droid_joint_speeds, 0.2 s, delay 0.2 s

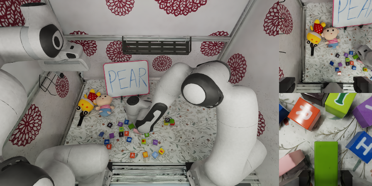R joints 28 32 20 -133 -32 160 -2, 306 91 20, 0 -1 -100, 84 54 0, 39. L joints 4 -40 5 -136 3 96 52, 331 374 466, 0 0 -100, 1 -100 0, 78. Camera -125 62 888, 64 -1 -77, 0 -100 0

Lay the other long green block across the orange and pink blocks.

[0.00, 0.00, 0.00, 0.00, 0.00, 0.00, 0.00, 0.73, 0.00, 0.00, 0.00, 0.00, 0.00, 0.00, 0.00, 0.00]
